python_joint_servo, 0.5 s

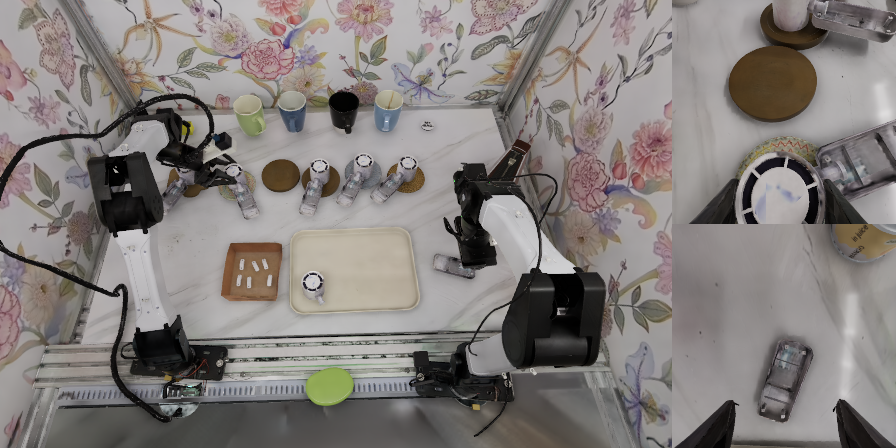R joints 5 85 62 -64 15 90, 261 -326 100, 6 -26 -96, -99 -10 -4, 69. L joints 11 138 112 -64 49 91, 477 276 59, 15 -74 -66, -98 -19 -1, 53. Camera -137 -41 878, 50 3 -87, 7 -100 0
right.servo_j([0.093, 1.491, 1.076, -1.111, 0.269, 1.562])
right.gripper.move(0.069)
left.servo_j([0.195, 2.406, 1.953, -1.124, 0.857, 1.588])
left.gripper.move(0.053)

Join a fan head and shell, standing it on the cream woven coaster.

right.servo_j([0.051, 1.598, 1.075, -1.105, 0.247, 1.813])
right.gripper.move(0.070)
left.gripper.move(0.012)
